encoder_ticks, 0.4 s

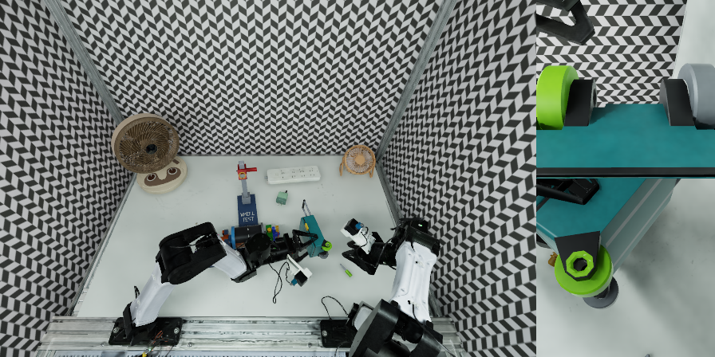R joints -34 62 45 -71 -44 -86, 196 -293 155, 40 56 -73, 80 -60 -2, 35. L joints -60 130 55 74 14 91, 236 -191 118, 27 -96 -1, -1 1 -100, 81. Camera -114 -60 871, 64 1 -77, 1 -100 -1
1658,2754,2564,1239,1543,1071,35,1361,3525,2672,2887,2206,3080,81

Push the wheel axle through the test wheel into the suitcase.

1559,2714,2386,1420,1567,1130,26,1360,3525,2673,2891,2203,3080,68
